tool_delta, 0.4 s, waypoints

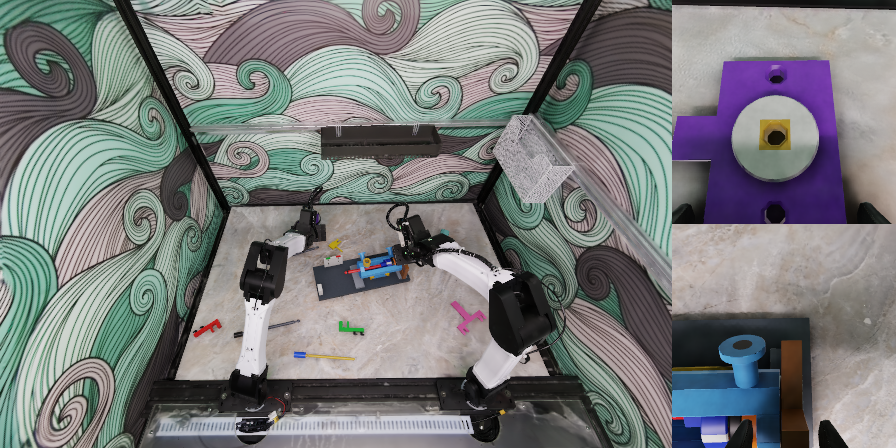R 210 796 518, -10 87 49, 98 0 20, 37. L -130 891 700, -3 71 71, 100 0 5, 92. Camera 905, -2 77 64, 100 2 0

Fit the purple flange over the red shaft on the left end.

R500500500500500500501 L500500500500500500440
